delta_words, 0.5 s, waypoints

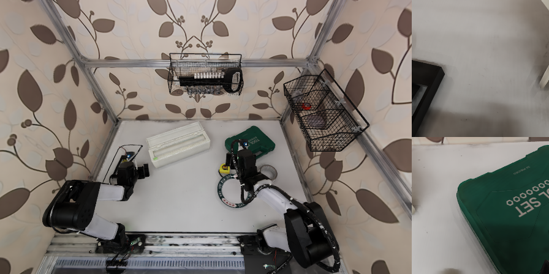R 150 742 479, -4 49 87, 100 7 1, 93. L -379 836 472, -13 55 82, 99 3 14, 93. Camera 881, -1 78 62, 100 1 0

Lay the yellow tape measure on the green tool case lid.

R left 64 down 53 near 37 tipnear 37 cw 7 tipright 2
